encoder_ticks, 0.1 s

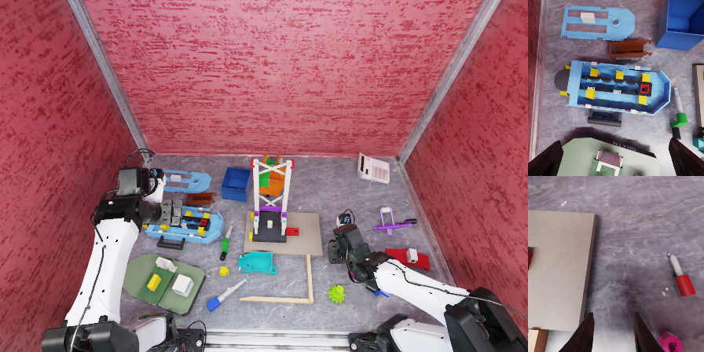R joints 29 71 27 -9 16 20, 283 -207 66, 65 3 -76, 5 -100 0, 36. L joints 8 69 69 -58 4 6, 298 334 229, 53 0 -85, 1 -100 0, 97. Camera -122 37 898, 65 1 -76, 2 -100 1
2373,2851,2356,1947,2230,2280,36,2135,2837,2828,1394,2093,2121,97

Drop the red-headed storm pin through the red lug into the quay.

2270,2817,2331,1963,2133,2139,36,2135,2837,2828,1394,2093,2121,97
